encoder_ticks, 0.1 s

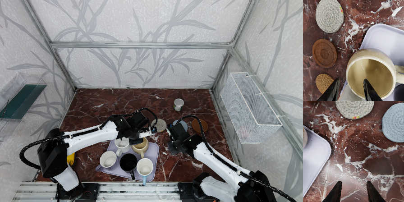R joints 33 62 37 -42 4 10, 207 -188 95, 37 15 -92, 37 -93 0, 40. L joints -53 98 74 -45 -7 30, 249 3 122, 30 -21 -93, -95 -17 -27, 40. Camera -124 -62 877, 64 0 -77, 0 -100 0
2422,2750,2469,1571,2096,2158,40,1447,3160,2888,1540,1966,2391,40

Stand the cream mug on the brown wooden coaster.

2422,2750,2469,1570,2096,2158,40,1445,3151,2879,1567,1956,2387,40
